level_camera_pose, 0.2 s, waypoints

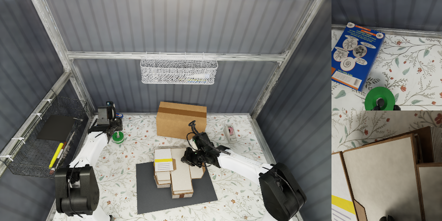R 91 803 414, -57 78 27, 78 61 -15, 0. L -276 695 578, -9 64 76, 99 2 11, 11. Camera 902, 0 72 69, 100 0 0
R523701354443578527578561485000 L431674395491564576599502511011

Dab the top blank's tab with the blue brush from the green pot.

R523703353445579525579560485000 L429671399494558582600501506000
